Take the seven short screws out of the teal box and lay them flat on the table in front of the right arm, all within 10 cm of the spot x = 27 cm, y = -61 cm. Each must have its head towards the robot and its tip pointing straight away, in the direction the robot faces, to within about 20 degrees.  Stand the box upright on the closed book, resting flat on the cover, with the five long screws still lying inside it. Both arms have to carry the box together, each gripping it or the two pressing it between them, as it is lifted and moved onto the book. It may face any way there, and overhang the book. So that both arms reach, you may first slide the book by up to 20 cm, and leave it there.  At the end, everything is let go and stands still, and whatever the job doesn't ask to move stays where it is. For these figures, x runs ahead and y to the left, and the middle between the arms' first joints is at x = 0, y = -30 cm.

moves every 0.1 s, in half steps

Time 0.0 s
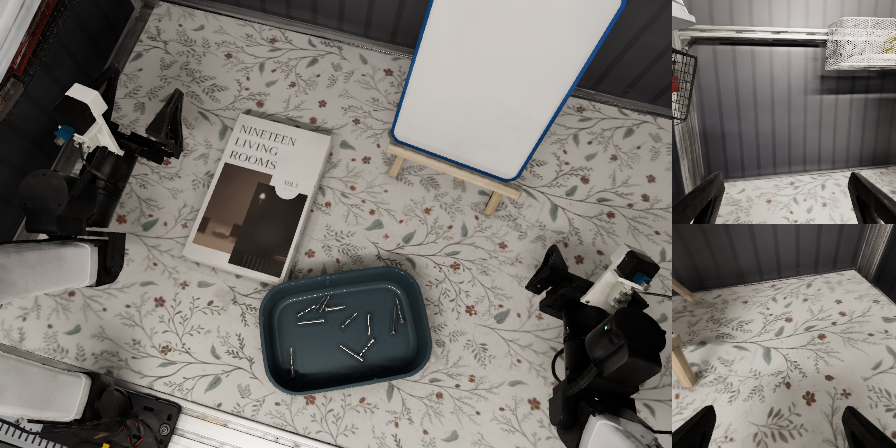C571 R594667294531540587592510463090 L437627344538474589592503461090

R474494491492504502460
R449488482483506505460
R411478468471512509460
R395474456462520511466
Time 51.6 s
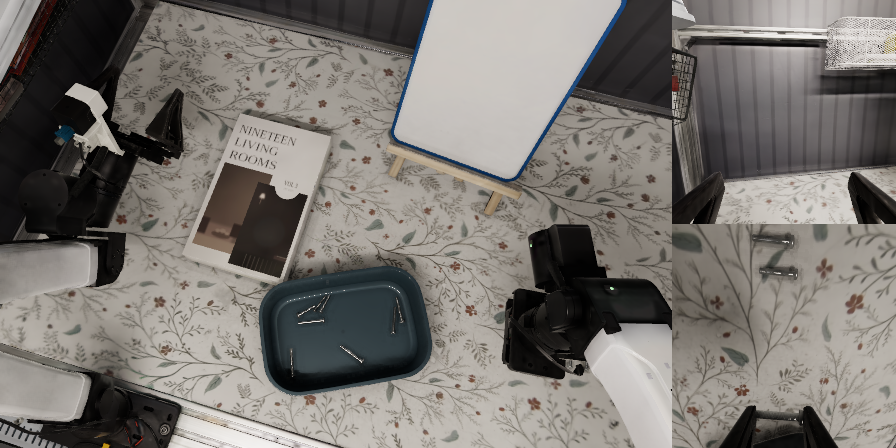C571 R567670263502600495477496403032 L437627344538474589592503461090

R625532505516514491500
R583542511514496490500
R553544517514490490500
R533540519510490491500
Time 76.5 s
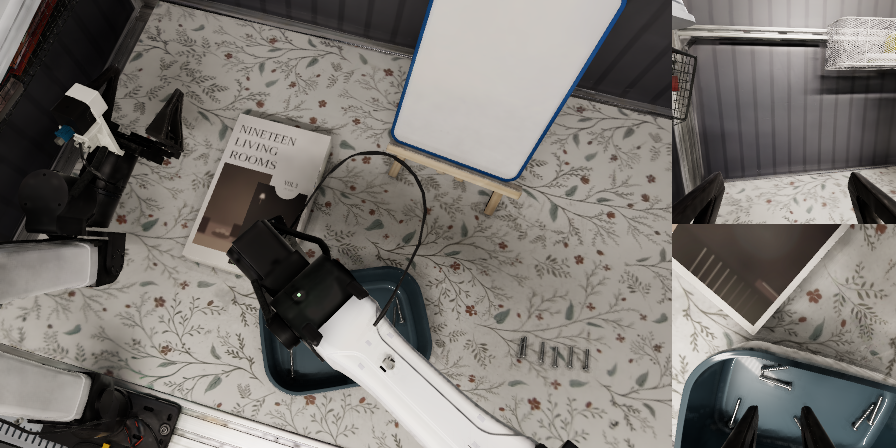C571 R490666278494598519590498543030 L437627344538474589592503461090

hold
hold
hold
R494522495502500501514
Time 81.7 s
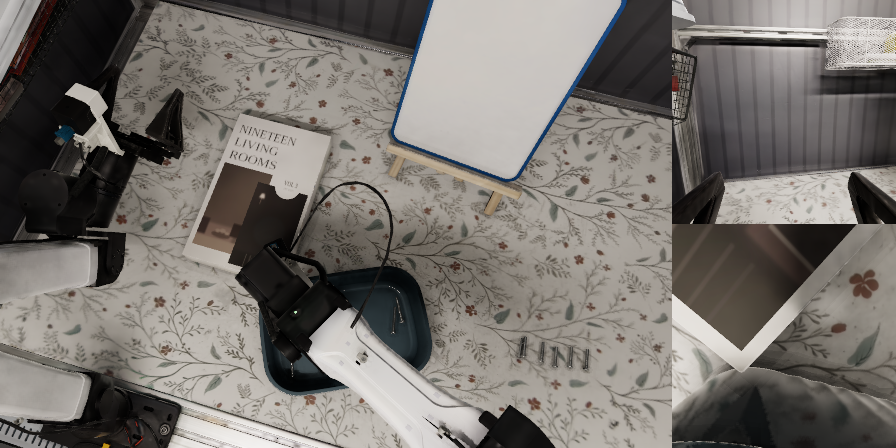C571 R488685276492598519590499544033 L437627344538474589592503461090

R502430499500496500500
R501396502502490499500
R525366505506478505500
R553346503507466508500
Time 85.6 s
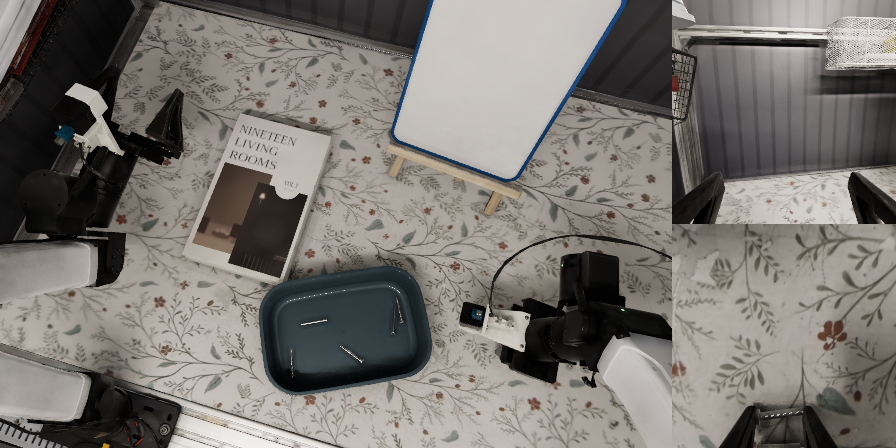C571 R566685265480598506531500595033 L437627344538474589592503461090

R501496504
hold
hold
hold
R502500501500502500514 L518510482487508504460
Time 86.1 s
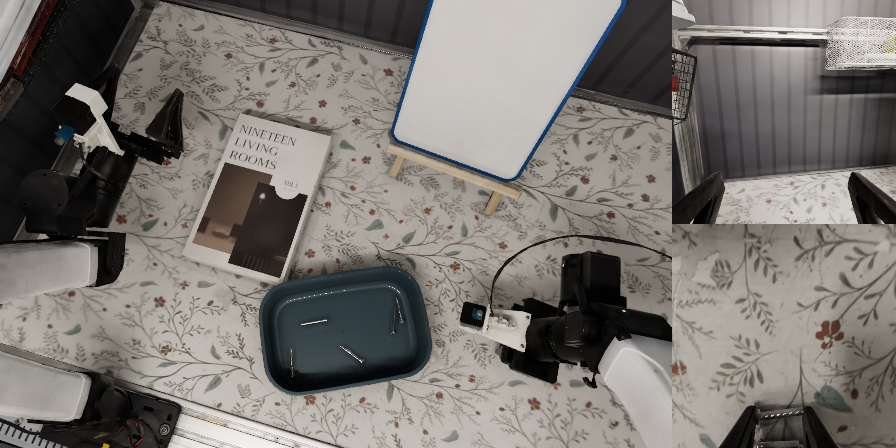C571 R566685265480598507531500595034 L437627344538475589592502461081

R502500501500502500507 L537522462474518510460
R501474502500498500500 L565538432456530519464
R501448502502494499500 L586554412442542528484
R489408499506486500500 L605584398424552539492
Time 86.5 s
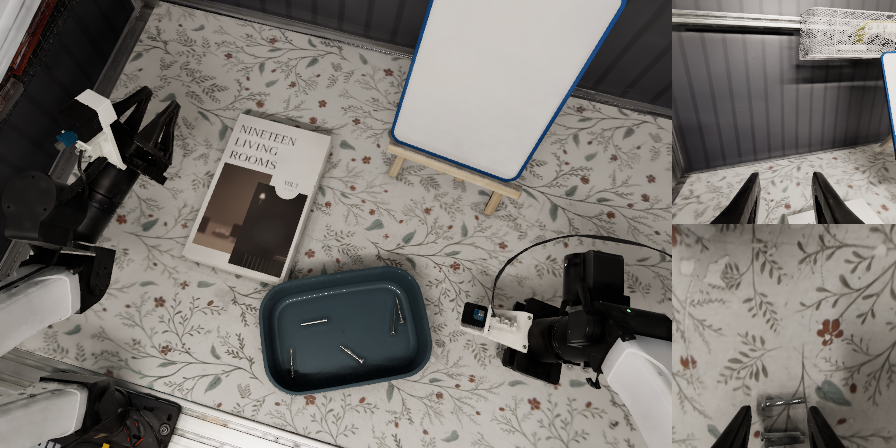C571 R566681265480598507530499595040 L446625334551489585586503449037

R478380496511476501500 L612618387409556550500
R436386475512468505500 L617636382404560562500
R399404455508462506500 L615638369402562571500
R366444436505460509500 L611636354407566580500
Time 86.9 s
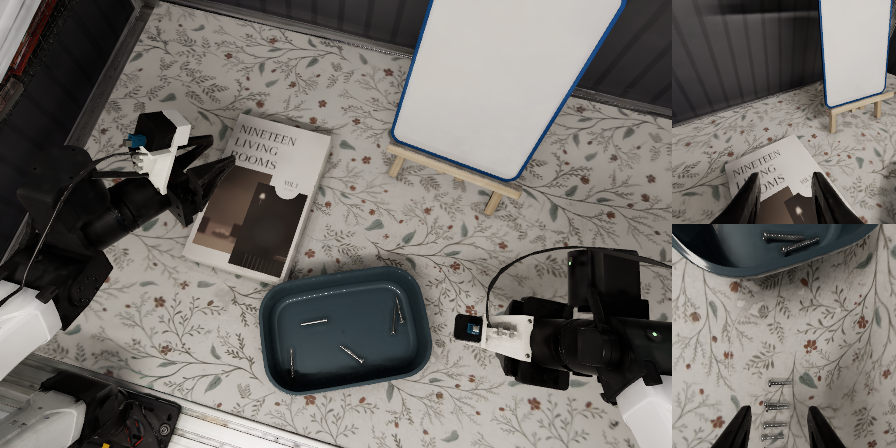C571 R556663263479597514512489599040 L465635320571532563566500425036

R357468434505462509500 L603630342415566586500
R358494436505468509500 L585634345426564593500
R359510440505472509500 L566638351435560597500
R377516458505480511500 L543622372450552590500
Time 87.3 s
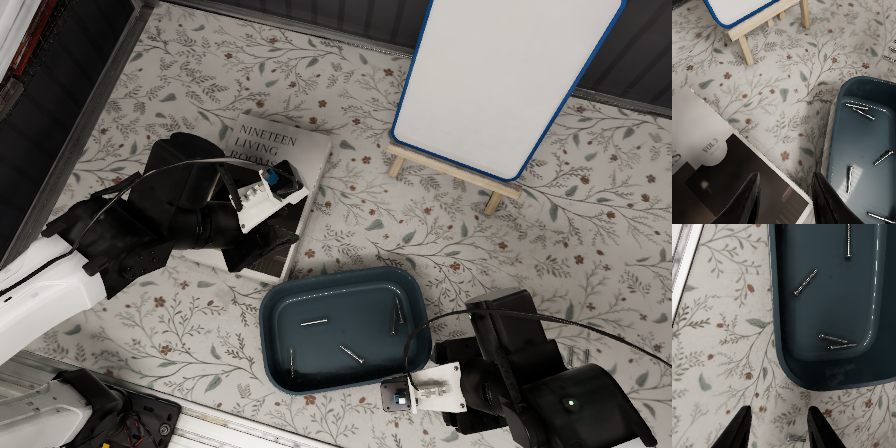C571 R531661251472595510486486598040 L486651298563576518536492407036

R392516474509488510500 L527602394464546582500
R421512492509496510500 L507572425477534563500
R438508502511500507500 L497552447486526550500
R464504513510504505500 L486530469491514532500
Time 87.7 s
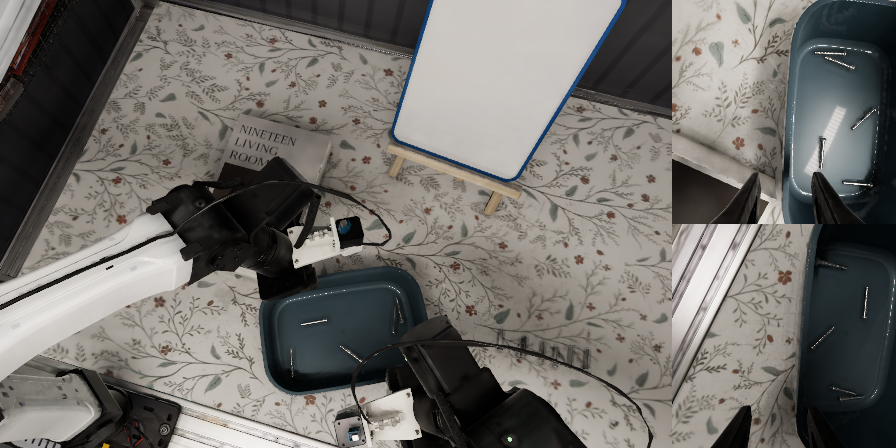C571 R519663245467594508478484596040 L491663287539592497520489403036

R482502516507506502500 L485514484496508520500
R494504516504508501500 L484504490497504511500
R496504516504506499500 L489500493498502507500
R498504513504506499500 L492500494498502507500
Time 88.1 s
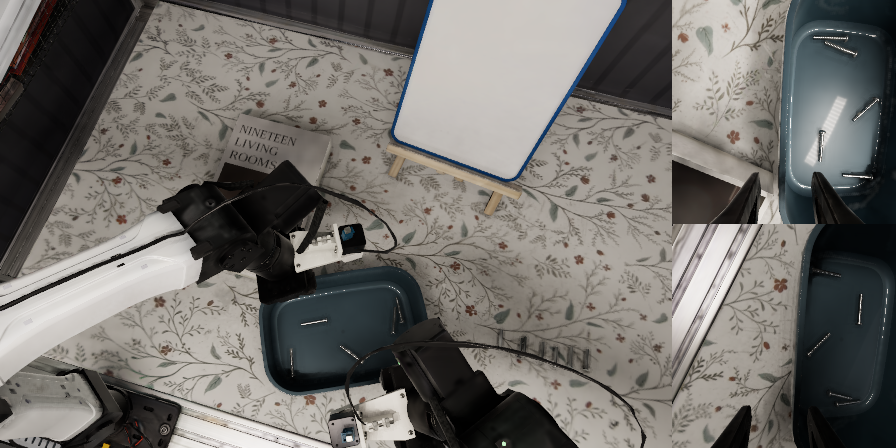C571 R517663246466594510480483596040 L490664286535594496519489402036

R498504513504504499500 L494498493497502505500
R499504511 L494498495
R500504506 L496502495
R499504504 L497504497
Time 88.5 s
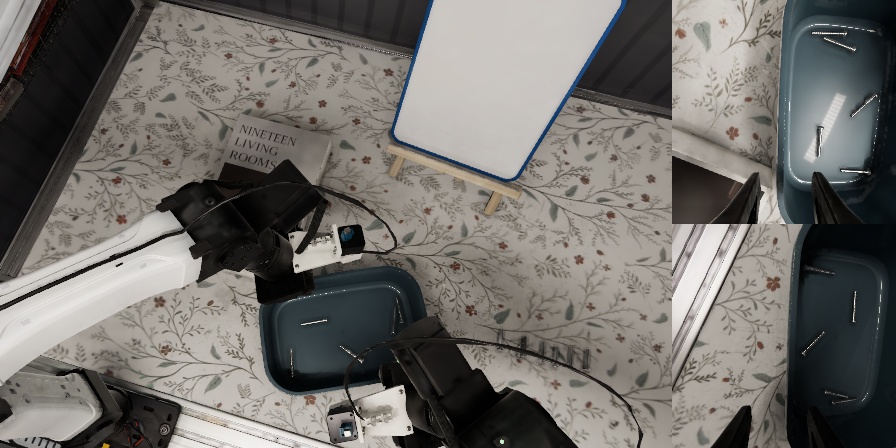C571 R517664247466593512481481596040 L489664285533594495519488402036

hold
hold
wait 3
R503508503 L507508504500502500500
R507518508500496500500 L513516509500506500500
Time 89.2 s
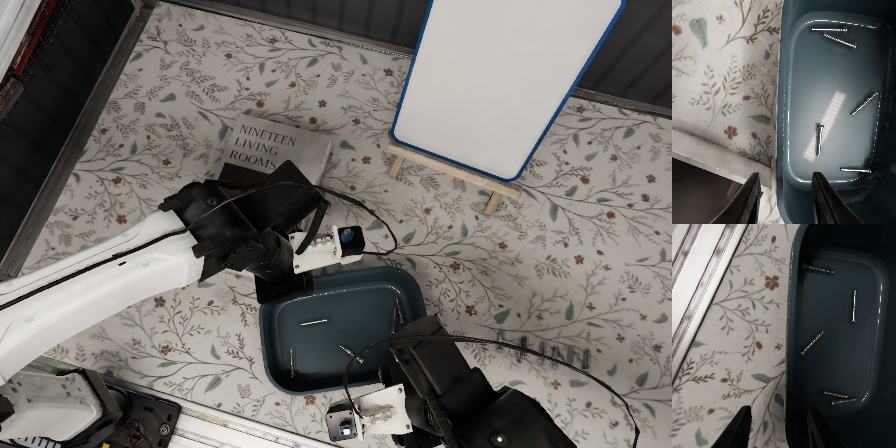C571 R517664248467594512481481596040 L489665285532595494518488402036

R508532514 L516530510500508500500
R508542519500492500500 L516538510501508498500
R501540518502492501500 L514536506503504495500
R496534516503492503500 L509534502
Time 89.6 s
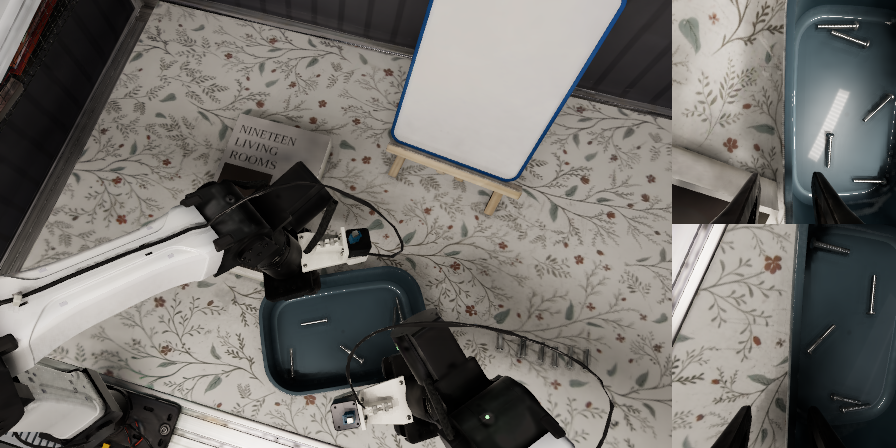C571 R519672249469595510480483597040 L491670286531595494515488402036

R491522511504494505500 L503532495
R493514511504494505500 L503528495
R492506509504496505500 L503520495
R495502504502496506500 L501514496
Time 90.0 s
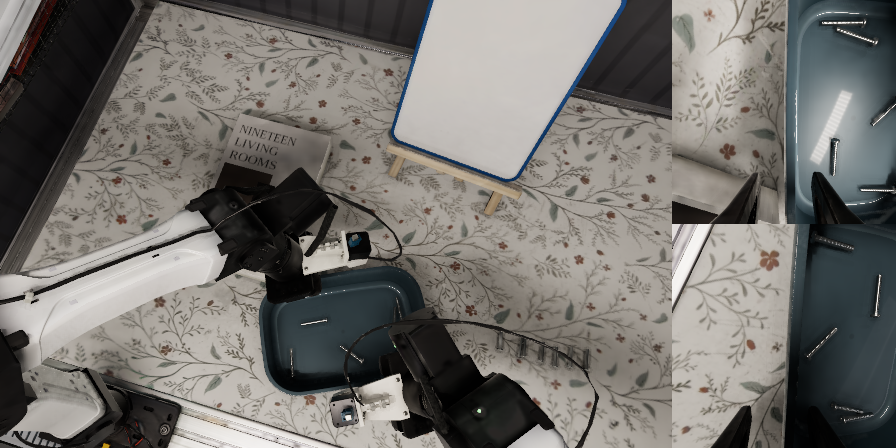C571 R519674250469594511479482596040 L492672286532595494515489402036

R496500501499496504500 L499512496
L498512494
L498512492
R496498499 L496512493
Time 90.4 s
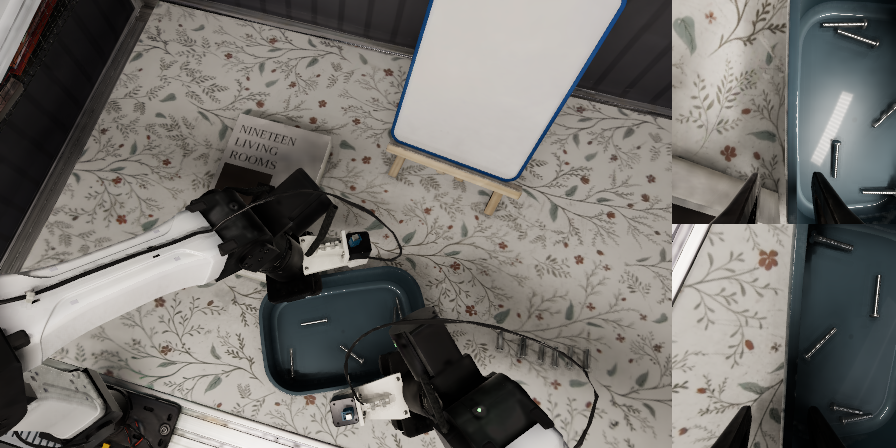C571 R519674251468594511479482596040 L492673286532594495515489402036

R496498499 L496510493
R496498499 L501504496
hold
hold
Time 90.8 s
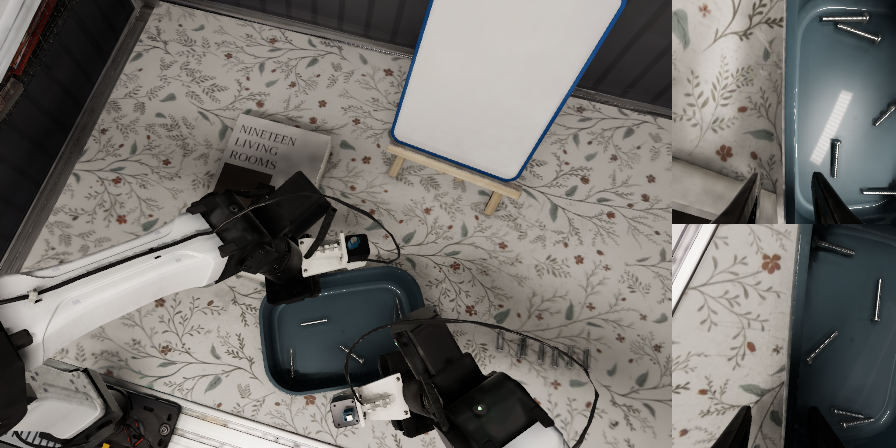C571 R518674250467594510478482596040 L491674286532594494515489402036

hold
hold
hold
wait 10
R502500499502500499494 L498500501500500500494
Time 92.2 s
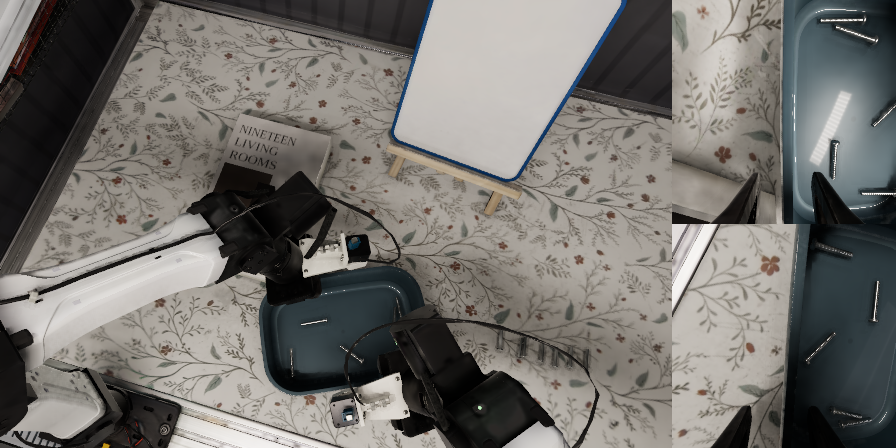C571 R518674250466594510478482596038 L492674286533594494515488402035

R502500499502500499494 L498500501500500500494
R502500499500500500488 L498500501500500500488
R502500499500500500488 L498500501500500500488
R502500499500500500488 L498500501500500500488
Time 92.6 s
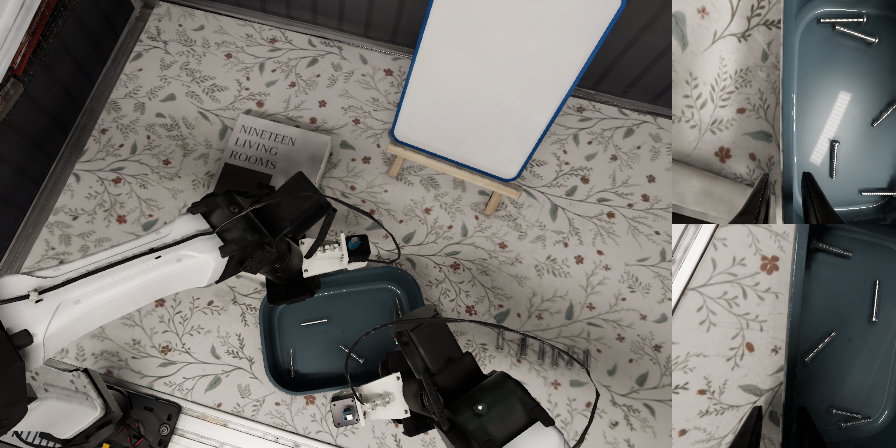C571 R518674251466594510478482596022 L492674286533594494515488402020

R500500500500500500488 L498500501500500500488
R500500500500500500489 L498500501500500500490
R500500500500500500491 L498500501500500500493
R502500499500500500494 L498500501500500500495
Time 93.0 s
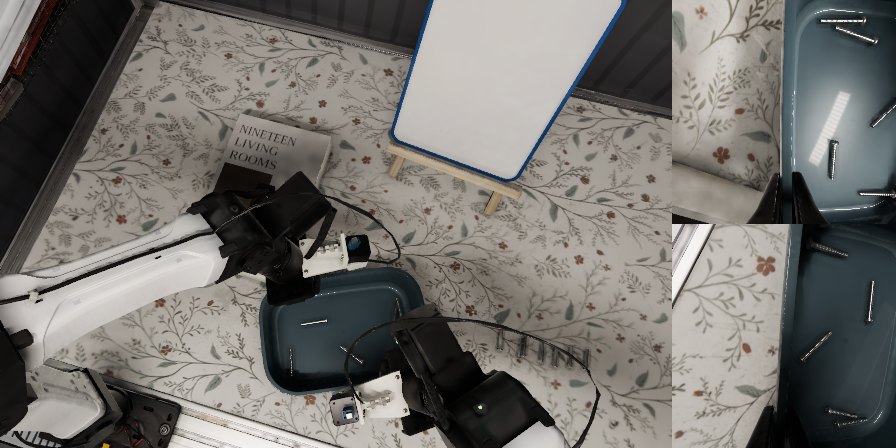C571 R518674251466593511479481596008 L492674285533594493515488402007

R501500498500500500495 L498500501501500502495
R499500496502496499495 L498500501502502501495
R499500496502496499495 L498500501502504501495
R501500498502496499495 L498500501502502501504
R501490496502496499504 L498490501
R501482496 L498482501
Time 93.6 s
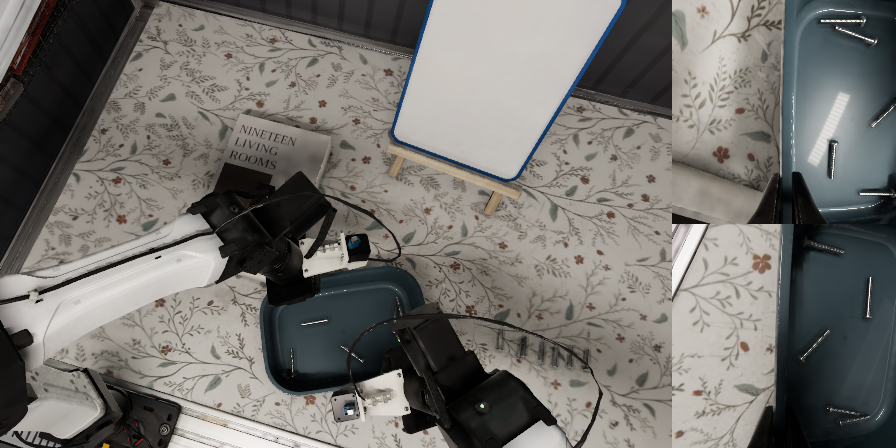C571 R518674251466593511481481596007 L492674285533594493516487402006

R503464495 L500464500
R501448496 L501446502
R501428498 L499426502
R501418498504494499500 L498414501
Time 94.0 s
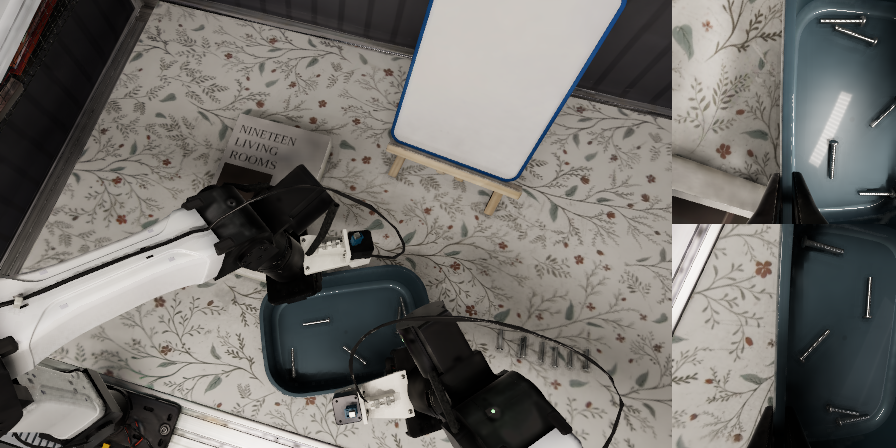C571 R519667251467594511481482597007 L493667285534594492515486402006

R489416514502492499500 L486410515
R479418527502492499500 L473414529503498503500
R458444556502490499500 L450440557
R442472578502490501500 L433468576
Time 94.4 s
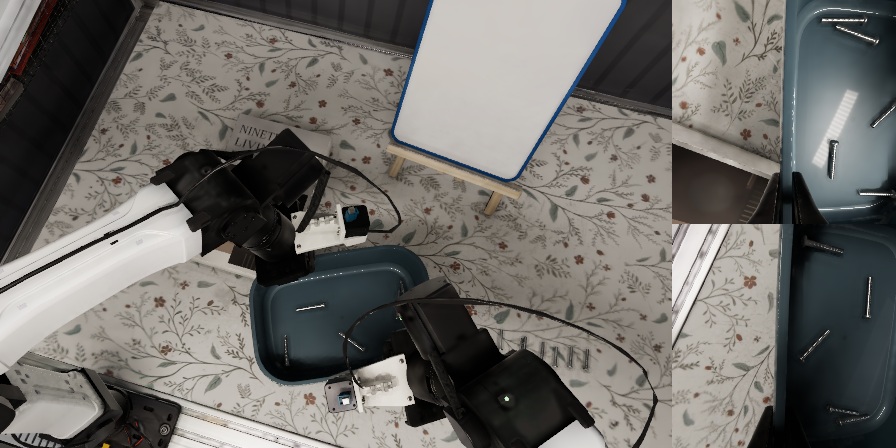C571 R516656257467594511480482596007 L489656291534594494517487402006

R431494591501490502500 L424490589503500503500
R429502592501492502500 L427500593
R429502592501494502500 L431502591501502502500
R431500591501494502500 L434500593
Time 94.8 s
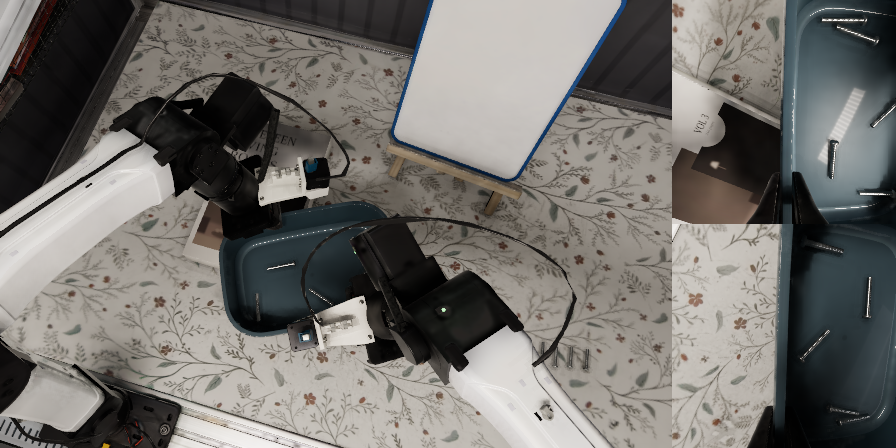C571 R505657273467594511478481596007 L477657306534594495519488403006

R431500591501494502500 L433498591
R431500591501494502500 L433498591
R430500588499494502500 L432500587501502502500
R432498585499494502500 L433500585
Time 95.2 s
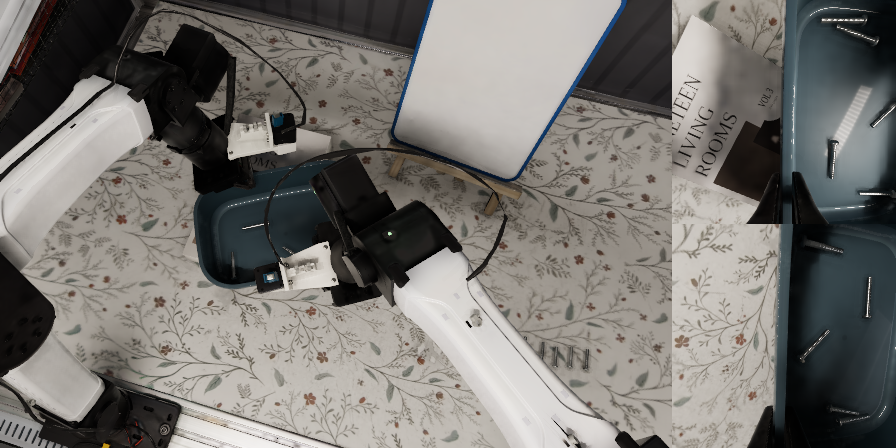C571 R495658290467594511476481595007 L467657322534594496521488403006

R437498575498494501500 L439500577
R443500567496494501500 L444498571
R451502554496494501500 L455502557
R457506544496494501500 L460504547498504501500
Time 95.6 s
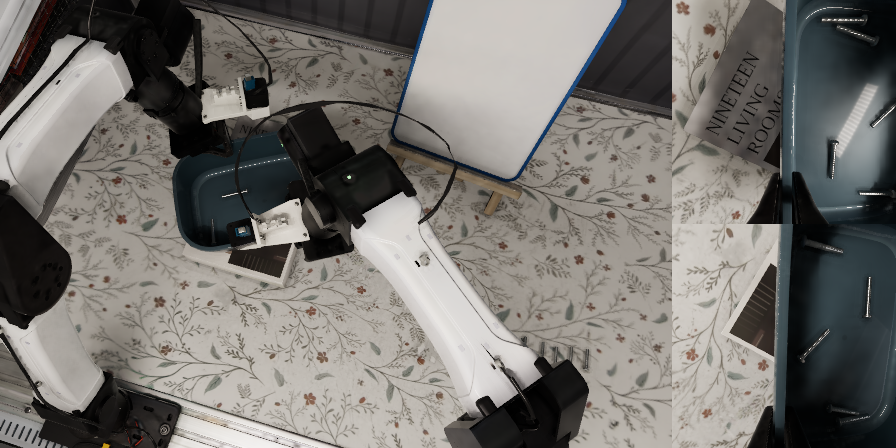C571 R486658303467594511475480595007 L458657335534594497522489403006

R470516524496496501500 L471516529
R478526511494496502500 L482524518496506501500
R487526500496496501500 L491526505498506501500
R488524502 L495522504
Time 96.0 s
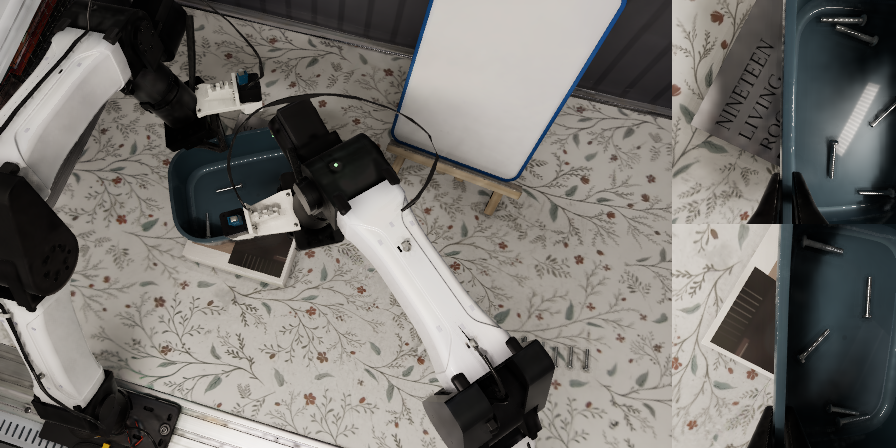C571 R484661305467594509475482595007 L456661338535594495522487403006

R490520501 L495518504
R489522499 L493516506
R492518500 L495510506502506501500
R491512498 L497506505502506501500
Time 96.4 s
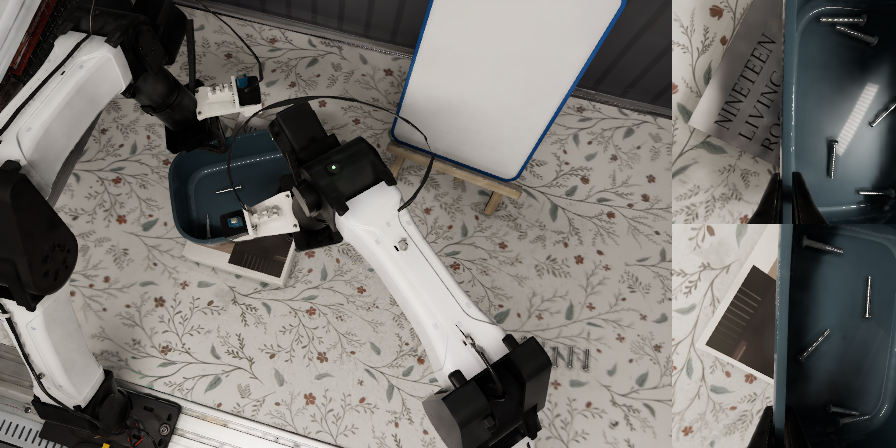C571 R484662306467594510474481595007 L455662338534594495522487403006

R493508498 L499504502
R493508496 L498504501
R494508495 L499504502
R494508495 L499504502
R494506495
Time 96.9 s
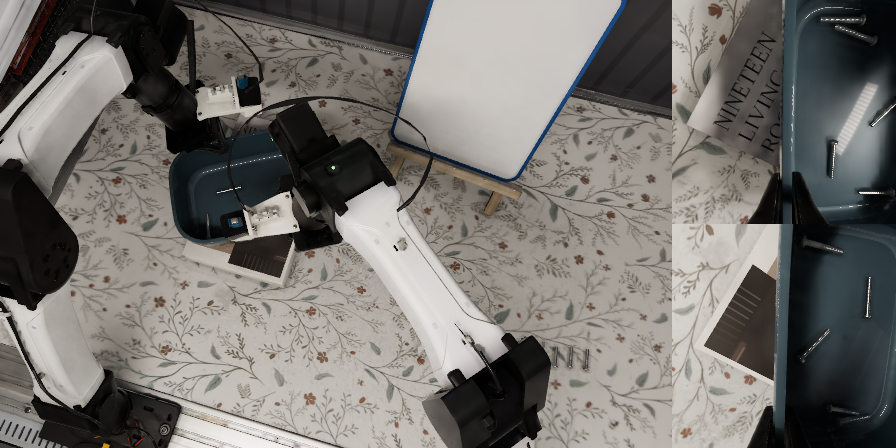C571 R484663306467594509474481595007 L455663338534594495522487403007

R494504495
R495502497
R495502497
R495502497
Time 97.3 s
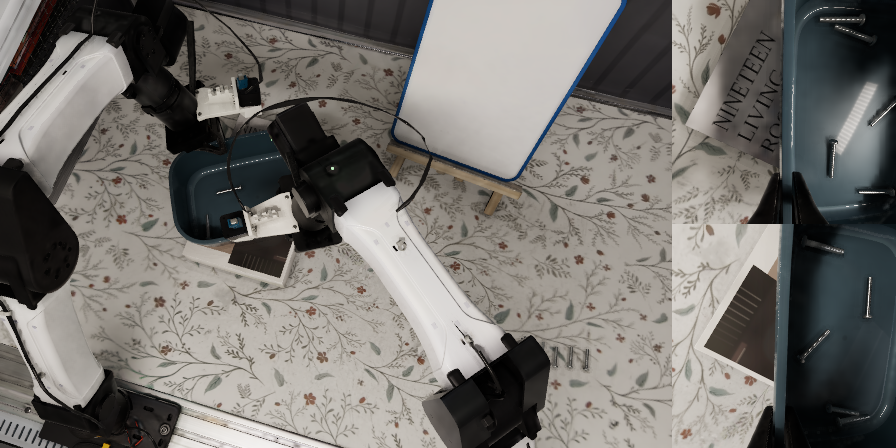C571 R483663306467594509474481595007 L455663338534594495521487403007

R496502499
R496502499
R496502499
R496500499
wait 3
R498500499499498502536 L500498500502500501536
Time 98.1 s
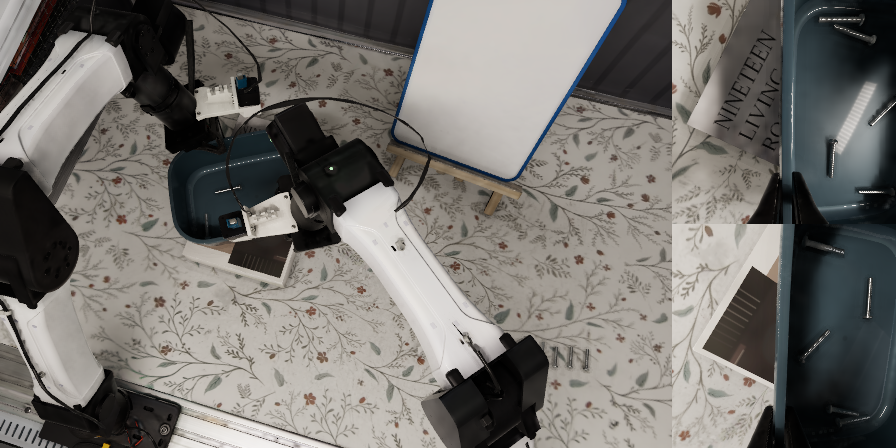C571 R483663306466594509472481594013 L454663338534594495519488403013

R499500498498498501536 L500498500501500502536
R502500501498506501522 L502498499498492501522
R511504507498514499500 L504498499495484497500
R513506509495516497500 L504498499493484498500
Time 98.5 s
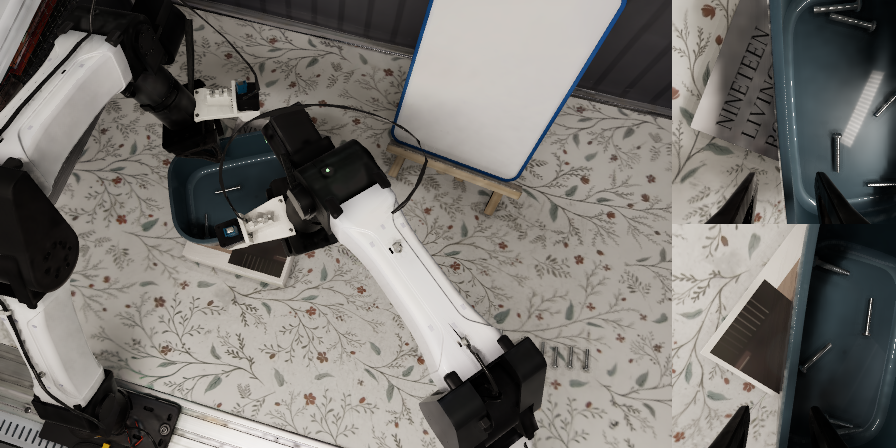C571 R481662305464593508467479592042 L454663339532595496514491401041

R514508506495516497500 L504498499493484498500
R516498504497514497500 L506488498493484498500
R518488503497512497500 L508478500495488497500
R525468501499508496500 L511458503495492497500
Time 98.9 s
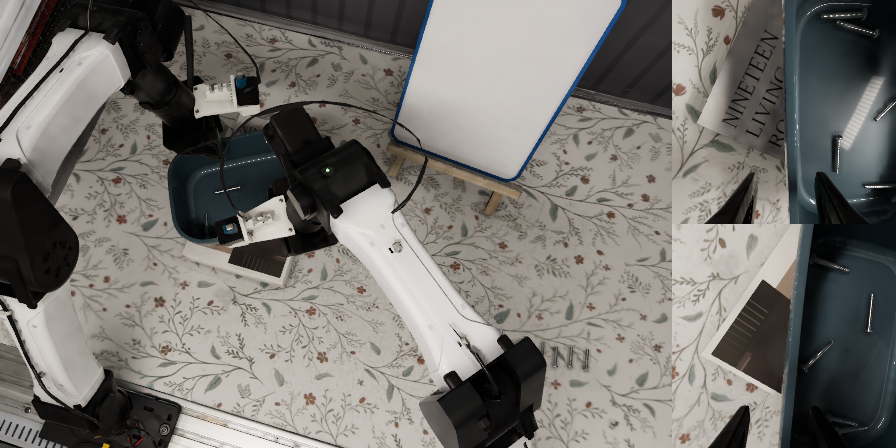C571 R481662304465593507470481593042 L454661340533594497518491402041

R534450502499506498500 L513446502495494497500
R537436504 L514442498491494498500
R537434499 L516448489487496500500
R532446495 L511462482485496500500
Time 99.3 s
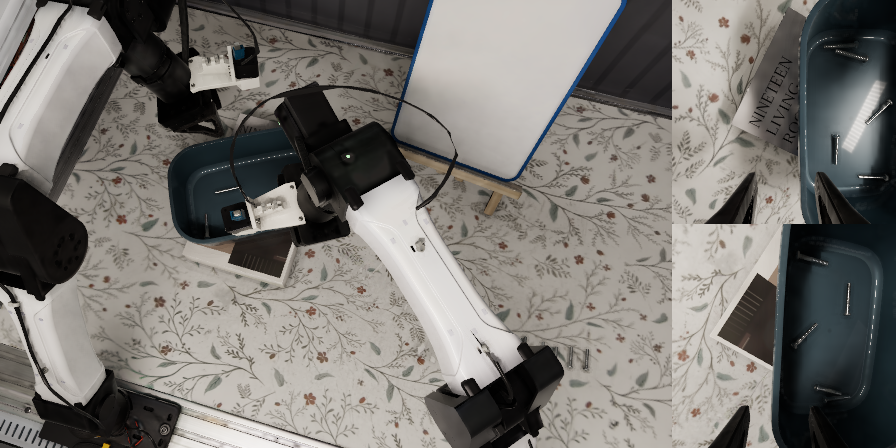C571 R485653306464593510473479594042 L456650344534594501519495402041

R526464490 L510476478484496501500
R519488488496498495500 L505492475484496501500
R514504492494498495500 L504502480485496500500
R509506495 L503506482487496500500
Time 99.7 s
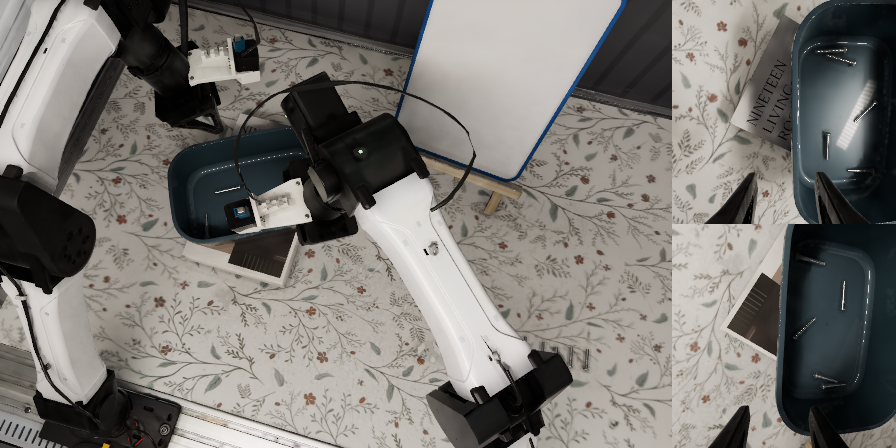C571 R487649304465593509473481594042 L456647342533594498519492402041

R508504500 L504506486489496499500
R507502502 L505506490491496498500
R505498503 L506506492493496498500
R505498503 L507504494495498497500
